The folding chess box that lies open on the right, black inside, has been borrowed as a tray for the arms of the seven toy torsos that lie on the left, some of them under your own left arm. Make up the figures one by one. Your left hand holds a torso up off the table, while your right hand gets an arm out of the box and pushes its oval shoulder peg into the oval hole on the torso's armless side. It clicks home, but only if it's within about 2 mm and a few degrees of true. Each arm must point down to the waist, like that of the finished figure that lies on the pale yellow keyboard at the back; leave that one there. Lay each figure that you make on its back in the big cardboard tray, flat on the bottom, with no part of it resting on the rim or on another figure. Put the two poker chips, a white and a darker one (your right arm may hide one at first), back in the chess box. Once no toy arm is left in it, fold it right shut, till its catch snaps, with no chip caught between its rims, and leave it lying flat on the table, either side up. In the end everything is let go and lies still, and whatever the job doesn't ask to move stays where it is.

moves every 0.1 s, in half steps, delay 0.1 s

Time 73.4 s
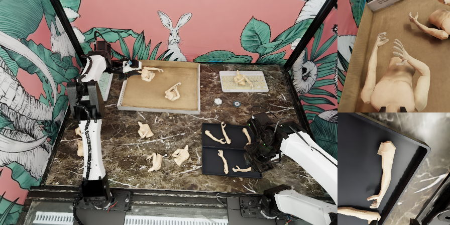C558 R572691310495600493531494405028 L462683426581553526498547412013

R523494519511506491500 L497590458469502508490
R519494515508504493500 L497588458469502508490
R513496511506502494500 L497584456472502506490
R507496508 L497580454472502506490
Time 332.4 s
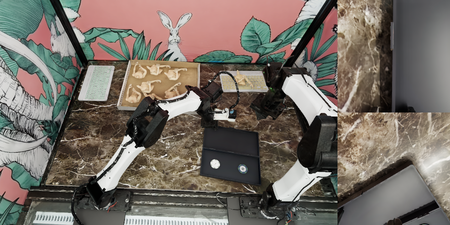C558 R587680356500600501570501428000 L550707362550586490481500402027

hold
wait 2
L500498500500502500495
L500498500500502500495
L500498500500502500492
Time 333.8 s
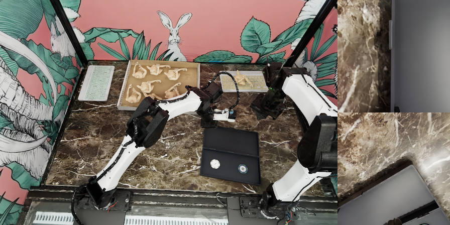C558 R587680356500600501570501428000 L550708362549587490481499402003

L500496502
hold
L502496500500500500506
hold
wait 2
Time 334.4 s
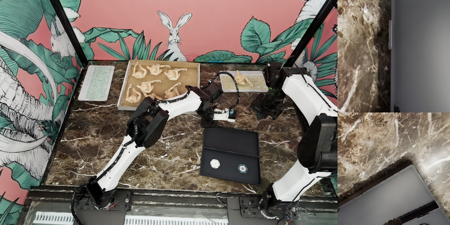C558 R587680356500600501570501428000 L550708362549587490481500402003

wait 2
L500490500508500499500
L500482500516500497500
L500468500530500494500
L500450498545500491500
L502440498555500489500
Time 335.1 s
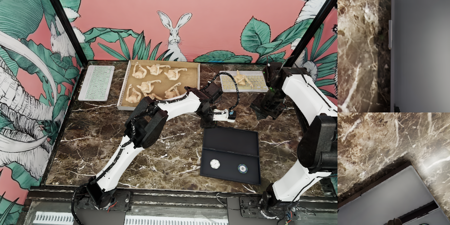C558 R587680356500600501570501428000 L549706362550587495482505402003

L506434498561502488500
L506432496563502486500
L506432494565504486500
L506434492565504486500
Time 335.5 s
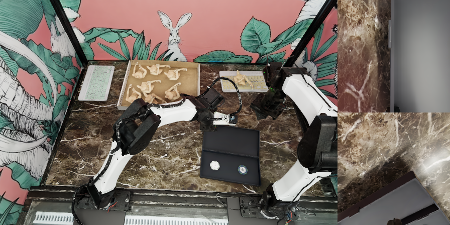C558 R587680356500600501570501428000 L548699360553583517484529406003

L505436490565504486500
R496500502 L503438486565502486500
R492500501 L501440482565502486500
R478502503 L499444478565502486500
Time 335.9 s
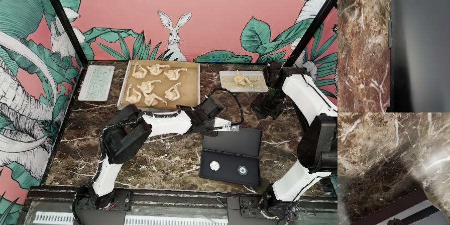C558 R587680356500600501570501428000 L548691357557573538485555418003

R466504502 L500446476563502488500
R448506495 L498452472563502488500
R439508488 L496454470563500488500
R435512476 L492458465563500488500
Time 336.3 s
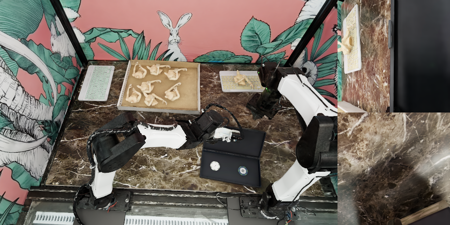C558 R582680357500600501570501429000 L548685352561556556488576437003

R434516462 L490462465563500488500
R439510452 L486466461561498488500
R445502450502506500500 L482470463557498490500
R462494464504506500500 L484478473545498493500
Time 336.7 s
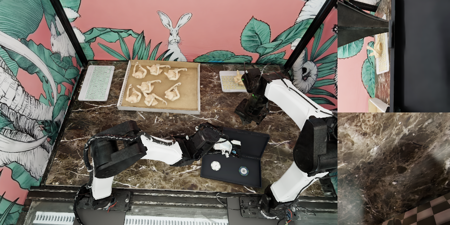C558 R572684352500600498571499430000 L548680346565534568492592461003

R470496464504506500500 L486484475541498493500
R476498464502506500500 L485486477539496492500
R476500460 L482488475539496492500
R484496471 L483492483528496494500
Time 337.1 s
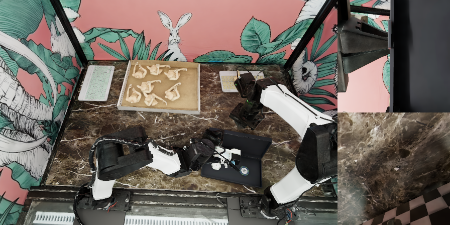C558 R567684347500600499570499429000 L548677341567519572495598479003

R490494473 L481494487524496496500
R494494474 L481496489522496495500
R494494470 L479496487522496495500
R492492469 L479498487522496495500
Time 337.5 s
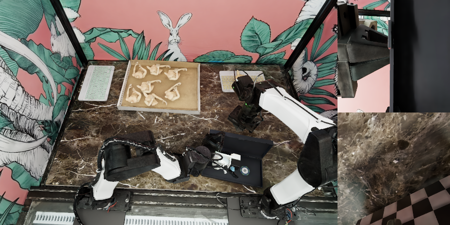C558 R565684345500600499569500428000 L548676338567509573497599490003

R492492469 L479498487522494495500
R492494467 L479498487520494495500
R496496472 L477500491516494497500
R500496476 L476500495510496499500
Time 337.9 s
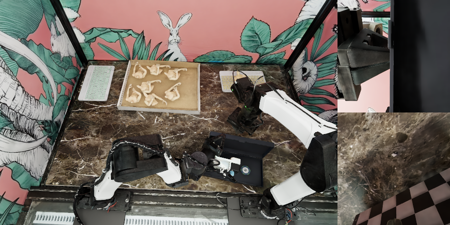C558 R564683342499600500569500428000 L548676336567501574500600499003

R501496482 L478500499506496500500
R501498482 L478500501504496500500
R501498482 L480500501
R501498482 L480500501
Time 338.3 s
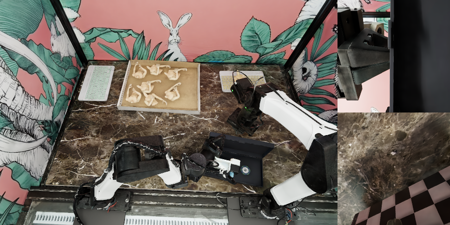C558 R563683342499600500569500428000 L547676335567499574500600501003

R501496486 L484500501
R501496492 L488500501
R500500494 L492500503
R502502494 L496500502
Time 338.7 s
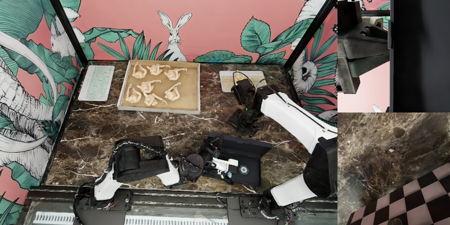C558 R563682341499600501569501428000 L546676335567498574500600503003

R502502496
hold
hold
hold
